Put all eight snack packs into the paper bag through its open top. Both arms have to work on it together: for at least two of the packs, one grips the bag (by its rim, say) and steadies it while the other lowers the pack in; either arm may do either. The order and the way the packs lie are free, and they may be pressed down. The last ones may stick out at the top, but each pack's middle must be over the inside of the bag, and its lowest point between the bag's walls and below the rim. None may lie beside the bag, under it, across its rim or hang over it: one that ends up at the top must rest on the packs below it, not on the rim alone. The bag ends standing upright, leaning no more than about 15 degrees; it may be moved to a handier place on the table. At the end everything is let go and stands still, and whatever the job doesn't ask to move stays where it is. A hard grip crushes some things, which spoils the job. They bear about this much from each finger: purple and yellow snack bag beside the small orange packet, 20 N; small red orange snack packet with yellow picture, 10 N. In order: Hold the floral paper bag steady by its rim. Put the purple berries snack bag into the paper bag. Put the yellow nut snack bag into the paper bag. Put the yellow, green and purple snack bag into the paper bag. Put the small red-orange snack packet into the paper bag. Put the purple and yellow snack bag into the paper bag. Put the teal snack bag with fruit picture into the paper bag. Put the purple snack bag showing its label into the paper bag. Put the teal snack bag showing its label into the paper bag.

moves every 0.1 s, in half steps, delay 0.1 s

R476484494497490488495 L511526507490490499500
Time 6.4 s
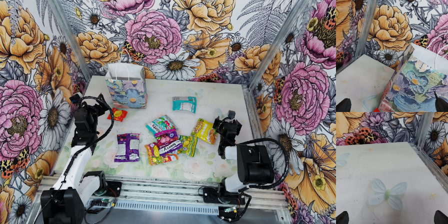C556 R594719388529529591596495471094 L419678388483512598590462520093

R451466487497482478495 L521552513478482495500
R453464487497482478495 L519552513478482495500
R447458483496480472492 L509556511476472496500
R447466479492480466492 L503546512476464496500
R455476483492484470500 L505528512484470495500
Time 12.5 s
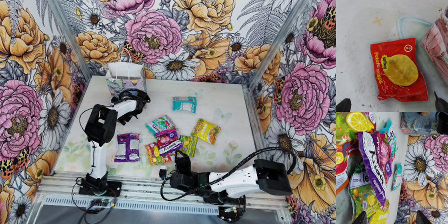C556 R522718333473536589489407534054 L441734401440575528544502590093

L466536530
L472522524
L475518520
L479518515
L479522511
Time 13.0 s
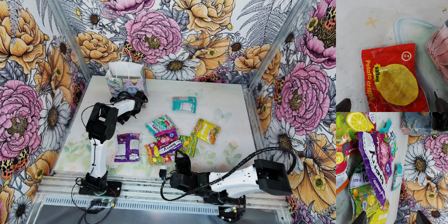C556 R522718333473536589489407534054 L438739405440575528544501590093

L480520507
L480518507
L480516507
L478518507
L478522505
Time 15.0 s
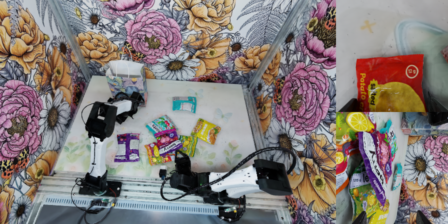C556 R522719333473536589489407534054 L433744407439575527543502590078

hold
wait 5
L506492500
L508482497
L523470490500504500500
L539458481500508500500
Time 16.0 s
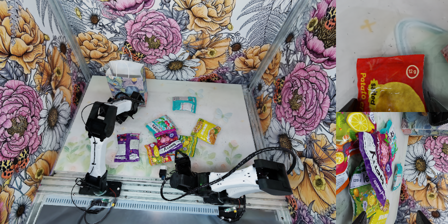C556 R522719333473536589489407534054 L433744407440575527543503590078

L560456472502512500500
L580452465504516502500
L560456470506510502500
L556468464506510504500
L550476461506508504500
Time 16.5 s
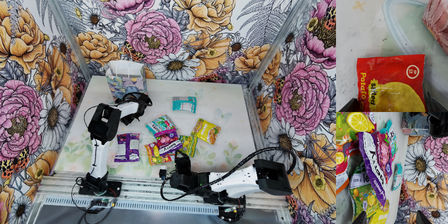C556 R522719333473536589489407534054 L446741403444577531552503585078

L544478463506508506500
L544480469506508504500
L536480476508504503500
L527482478508502503500
L521484481508502503500
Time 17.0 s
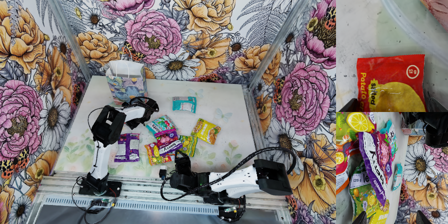C556 R522719333473536589489407534054 L455742398446577534557504582078

L511484485506500506500
L505486488506500506500
L503490492506498506500
L505494490506498506500
L507498489504500506500
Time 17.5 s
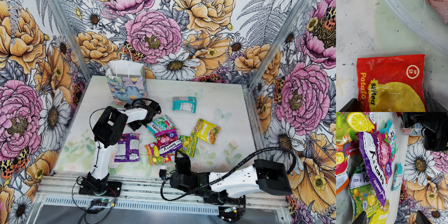C556 R522719333473536589489407534054 L458743396447577535558503581078

L507504489504500506500
L503506490505500508500
L499506490505498508500
L497504492503498508500
L496504494503498508500
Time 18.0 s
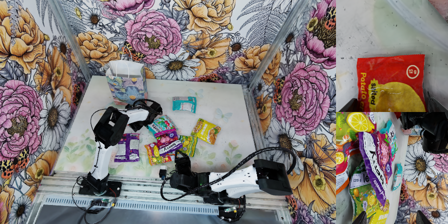C556 R522719333473536589489407534054 L460743395448577536558501581078

L496500494503500508500
L496500494503500508500
L496500494503500508500
L494500496502500506500
L494500496
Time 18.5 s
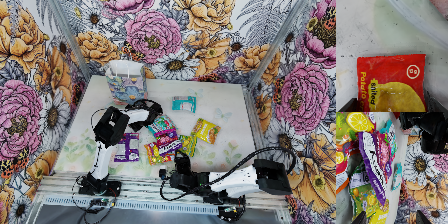C556 R522719333473536589489407534054 L460744395447576537558501581078

L494500498
hold
hold
hold
L500498500500500500516
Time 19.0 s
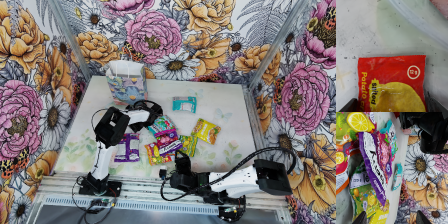C556 R522719333473536589489407534054 L459744394445575537558502581078

L500498500500500500516
L500498502500500500509
hold
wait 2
L513462491
L527428480
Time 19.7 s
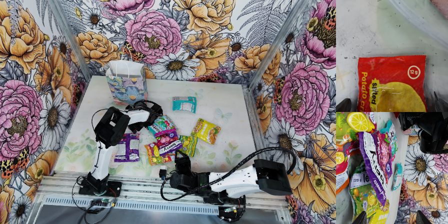C556 R522719333473536589489407534054 L459744394445575537558503582093

L513388483502514500495
L493358490504528498495
L458346501506540498490
L436352506502550500493
L427372513500556502489
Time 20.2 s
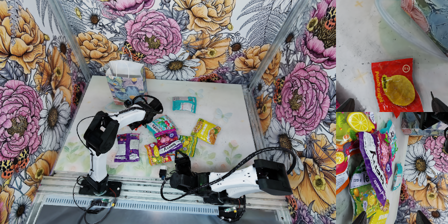C556 R522719333473536589489407534054 L458724391450575544567501574084

L435384520498560502492
L447386522498566500489
L454384525500568498493
L454382525502572498489
L456380529504574498493
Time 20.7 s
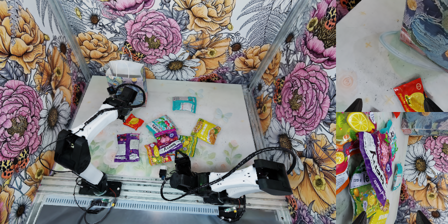C556 R522719333473536589489407534054 L441703392464576555586504552066

L464374555506574498490
L471364578510574497493
L488384587510564497492
L502420586506556498495
L509448580502550498500
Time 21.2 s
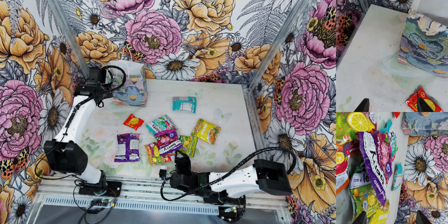C556 R522719333473536589488407534054 L427681404483575564597502523052

L514462557502538498500
L506456562506532498500
L506452568510528497500
L503450580512524495500
L504460564510520495500
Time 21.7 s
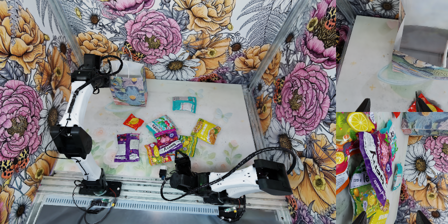C556 R522719333473536589488407534054 L426677417493577563600503507051

L507470552510516495500
L511474543510514497500
L511474543512512497500
L509474542512510497500
L508474538512510495500
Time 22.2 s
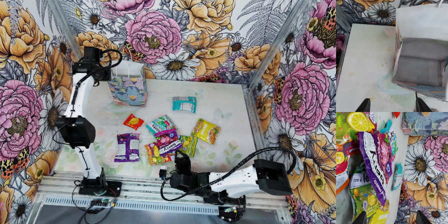C556 R522719333473536589488407534054 L426678426496578562600503503051

L508472534512510495500
L508470532514510495500
L508472532514510497500
L506474532512508497500
L506472530512508497500
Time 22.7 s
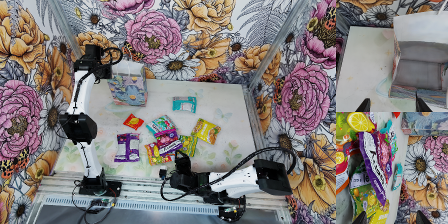C556 R522719333473536589488407534054 L426678430497578562600503502051

L506472524512508497500
L507474516512508497500
L507472514512508497500
L507472514514508495500
L507472514514508495500
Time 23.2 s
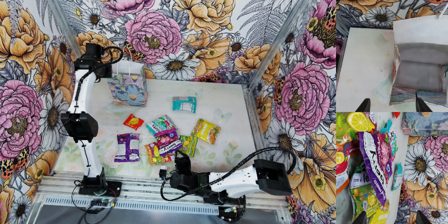C556 R522719333473536589488407534054 L426678431497578562600503501051

L505472514514506497500
L503474512512504497500
L501478508510502499500
L500480504508502499500
L498484502
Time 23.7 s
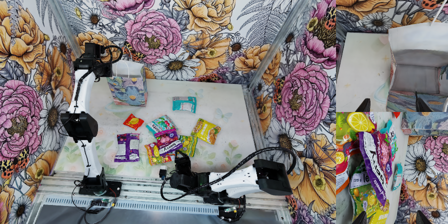C556 R522719333473536589488407534054 L427677433500576565600501498051

L500488498
L500490496
L500492494
L500492494
L500496494
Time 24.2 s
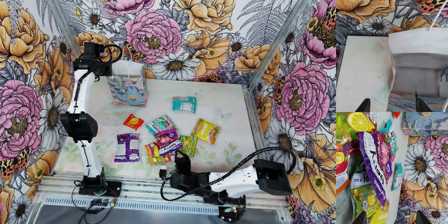C556 R522719333473536589488407534054 L427675434501574567600501498051

hold
L500506498
L500508500
L500508500
L500508500
L500508500
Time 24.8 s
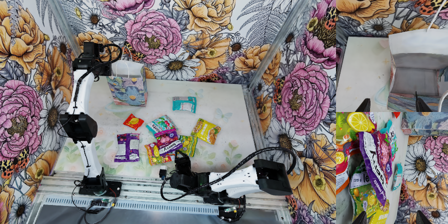C556 R522719333473536589488407534054 L427674433501574567600501498050

L500504502
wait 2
L499518516
L500532528
L501542540
L501554544
L501558544
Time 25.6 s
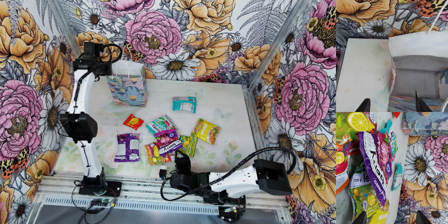C556 R522719333473536589488407534054 L427676435501573568600501498050

L502546532
L502536528
L502530526
L502534528
L502540528
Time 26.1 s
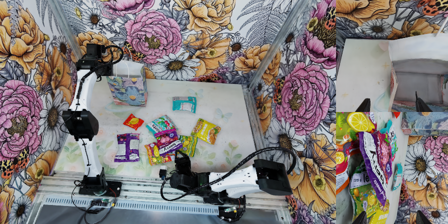C556 R522719333473536589488407534054 L427680439501574568600501498050

L502540528
L502534526
L504528524
L503522520
L503520518
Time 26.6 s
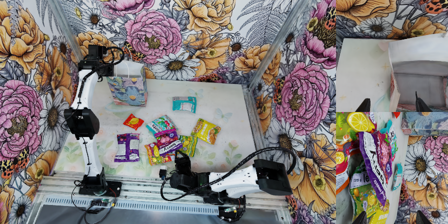C556 R522719333473536589488407534054 L427684441501574567600501498050

L503518516498500500491
L503518516498500500491
L503516514498500500482
L503518512498500500482
L505516508498500500482
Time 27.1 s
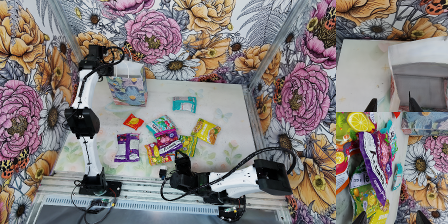C556 R522719333473536589488407534054 L427684442501574567600501498031

L502512506498500498483
L502508504498500498486
L500504502498498500490
L502504498498498500494
L500506496
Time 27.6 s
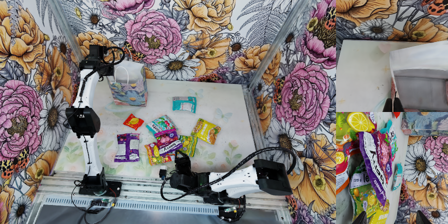C556 R522719333473536589488407534054 L427685444500574567600502498004

L500506496
L502504496
L502506496
L502506496
L502504496
